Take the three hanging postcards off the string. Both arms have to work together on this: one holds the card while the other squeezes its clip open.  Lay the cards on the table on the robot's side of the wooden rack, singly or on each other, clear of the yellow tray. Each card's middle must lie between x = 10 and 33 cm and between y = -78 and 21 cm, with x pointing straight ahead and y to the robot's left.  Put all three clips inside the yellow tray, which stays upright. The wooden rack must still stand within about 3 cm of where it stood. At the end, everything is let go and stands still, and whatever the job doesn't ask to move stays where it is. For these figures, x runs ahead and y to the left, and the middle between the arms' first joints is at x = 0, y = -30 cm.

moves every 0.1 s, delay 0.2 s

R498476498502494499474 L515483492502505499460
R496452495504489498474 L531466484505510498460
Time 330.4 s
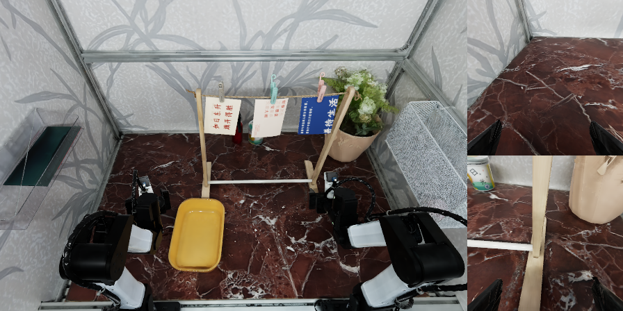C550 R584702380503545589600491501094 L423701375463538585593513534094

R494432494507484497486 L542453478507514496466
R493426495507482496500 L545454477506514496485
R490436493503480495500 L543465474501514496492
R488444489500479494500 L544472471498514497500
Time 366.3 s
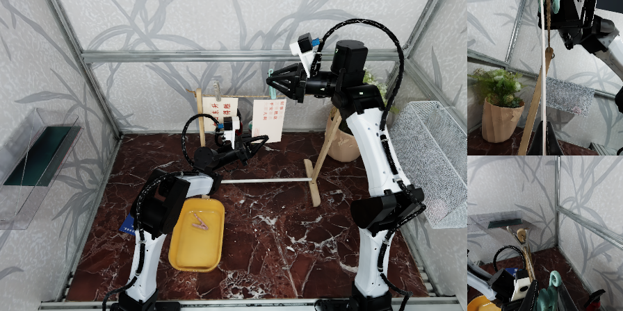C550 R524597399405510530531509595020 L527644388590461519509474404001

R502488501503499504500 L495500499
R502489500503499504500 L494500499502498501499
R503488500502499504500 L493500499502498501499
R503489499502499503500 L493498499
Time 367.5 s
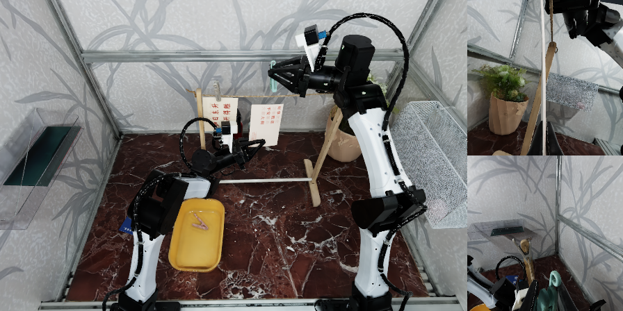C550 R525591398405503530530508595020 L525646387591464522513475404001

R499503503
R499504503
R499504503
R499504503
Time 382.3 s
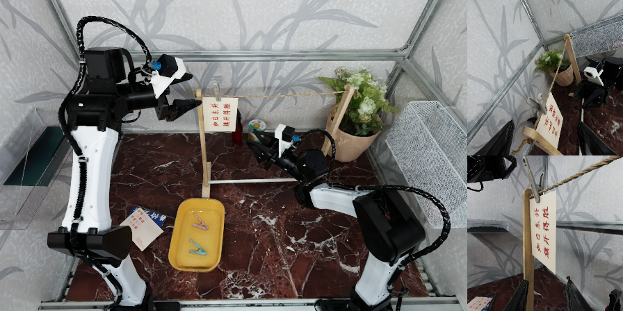C550 R514638386418470550551503586041 L479594380586522546534542416067

L501503507
L501503507
L501502506
L501501504
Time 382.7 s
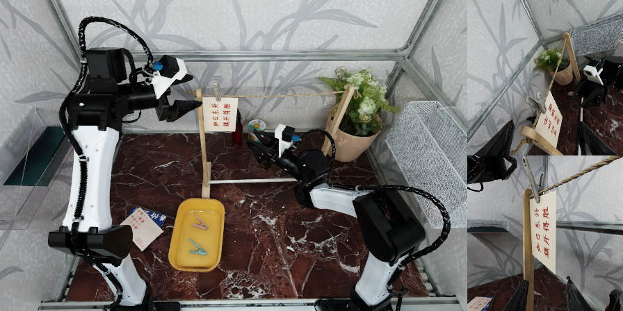C550 R514638386418470550551503586041 L480594380586523546534542416067

L500499502
hold
hold
hold
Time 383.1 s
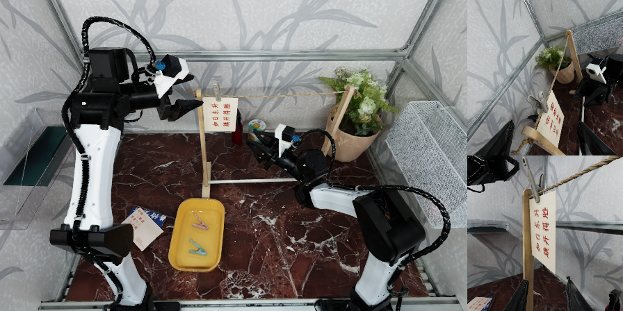C550 R514638386419470550551503586041 L480595381585524547535543416067

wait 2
R494502508500493500500
R489503516501485501500
R484504522501478501500
R482506519500474500500
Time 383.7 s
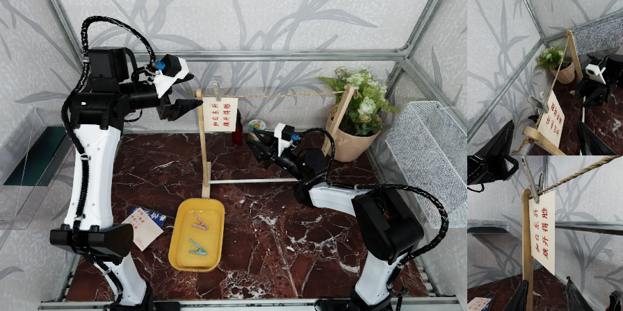C550 R513638390417469547548502587041 L480594381585524547535543416067

R483502508501475500500 L505503508499500500500
R484500500501478500500 L510506515499499501500
R484499496504481499500 L515508521
R482499498506484498500 L515510522498497502500
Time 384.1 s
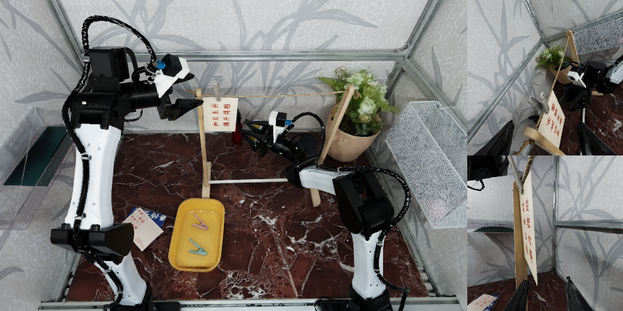C550 R508640399410468529530503595041 L481595383585524547534543416067

R478501501508485498500 L514508519499496501500
R474502503509485498500 L513506516499496501500
R480504500506489498500 L509502510
R481505499506489497500 L508503511
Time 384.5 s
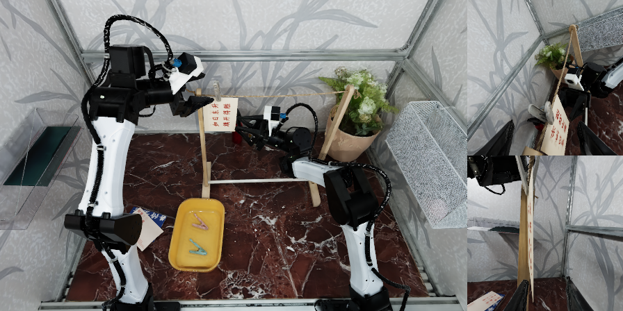C550 R503638402407466514518493598041 L487598388584527547534542416067

R481504497507488496500 L508503511
R481502499507488496500 L509502509
R482506499505489495500 L509502509
R484509499503489495500 L507502509
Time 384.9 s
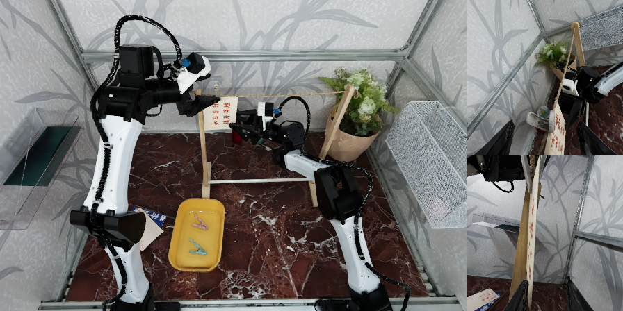C550 R498636404406465502509482598041 L490600391584528547534542416067

R485509500502490495500 L506503509
R486510500501490494500 L506503509
R487511500499492494500 L505503508
R487510500499492494500 L505502508
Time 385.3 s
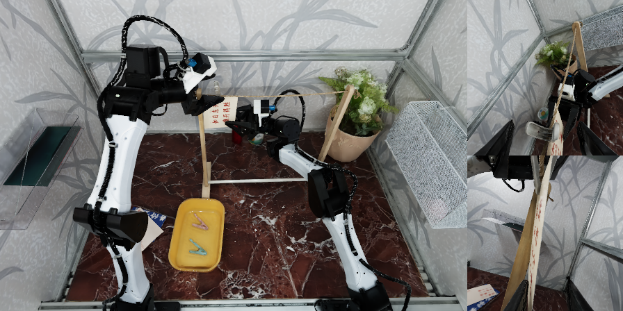C550 R495635404406467492501473596041 L492601392583528548534542416067

R487510501498492494500 L505502507
R489511502497494495500 L504502506
R491514502493495495500 L502500505
R492515503491497494500 L501500505
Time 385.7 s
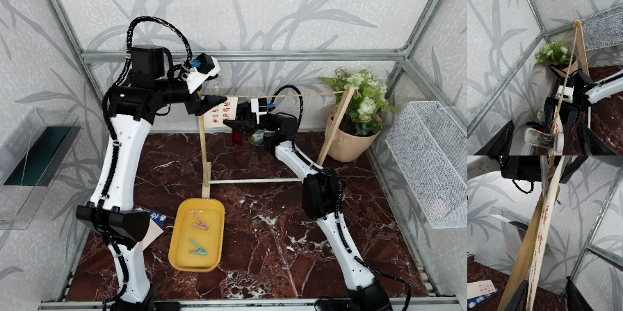C550 R493634404407468484496465593041 L494601393583528548534542416067

R493512502493497495500 L500501504
R493511501494498496500 L500500504
R494508500495498497500 L500500503
R495508500495498497500 L500500503
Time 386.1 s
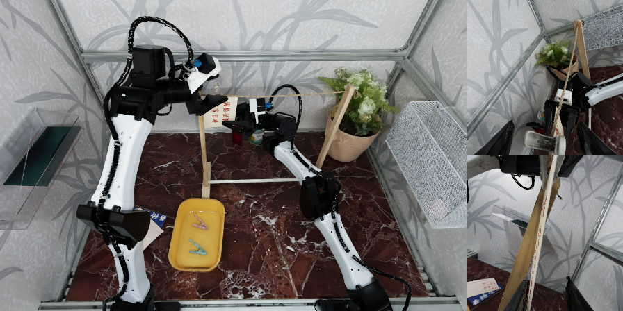C550 R493636405406470484494468595041 L494601394583527548535542416067

R497504500497499498500 L500501502
R499502500
hold
R501494498
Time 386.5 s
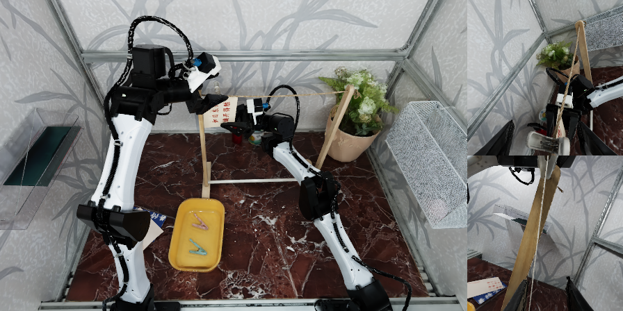C550 R491639405405472484492473596041 L494601394583527549536542417067

R502489497503500502500
R502488496503500502500
R502488497503500502500
R501495498
